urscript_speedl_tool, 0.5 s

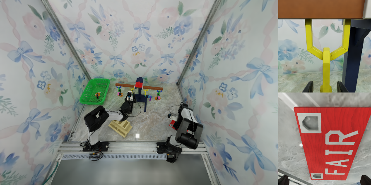R 368 846 284, 16 98 -15, 65 2 76, 91. L -67 666 531, 11 -14 98, 99 0 -11, 33. Camera 898, 0 78 63, 100 0 0

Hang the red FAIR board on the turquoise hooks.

speedl(in_tool([0.001, 0.000, 0.056, -0.01, 0.00, 0.02]), a=5) # right
rq_move(2) # right
speedl(in_tool([-0.022, -0.003, -0.110, 0.00, -0.15, 0.01]), a=5) # left
rq_move(161) # left
